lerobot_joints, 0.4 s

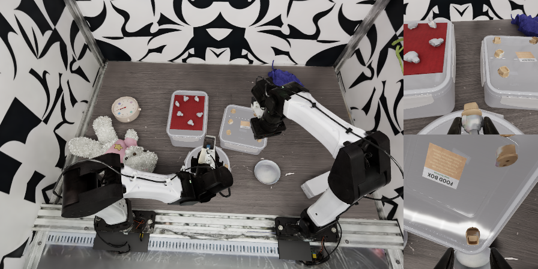R joints 27 99 81 -68 0 10, 294 -155 118, 6 3 -100, 29 -96 -1, 32. L joints -73 91 38 11 -59 -38, 233 24 110, 92 -12 -38, -12 -99 0, 20. Camera -99 29 843, 47 3 -88, 5 -100 -1
{"right_j1.pos": 26.5, "right_j2.pos": 99.1, "right_j3.pos": 81.1, "right_j4.pos": -68.1, "right_j5.pos": 0.5, "right_j6.pos": 10.1, "right_grip.pos": 35, "left_j1.pos": -72.5, "left_j2.pos": 91.1, "left_j3.pos": 38.1, "left_j4.pos": 11.2, "left_j5.pos": -58.9, "left_j6.pos": -37.9, "left_grip.pos": 22}

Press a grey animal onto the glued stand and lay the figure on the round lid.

{"right_j1.pos": 26.3, "right_j2.pos": 100.6, "right_j3.pos": 81.2, "right_j4.pos": -68.2, "right_j5.pos": 0.3, "right_j6.pos": 9.9, "right_grip.pos": 36, "left_j1.pos": -72.7, "left_j2.pos": 91.7, "left_j3.pos": 38.1, "left_j4.pos": 11.1, "left_j5.pos": -59.3, "left_j6.pos": -38.0, "left_grip.pos": 0}
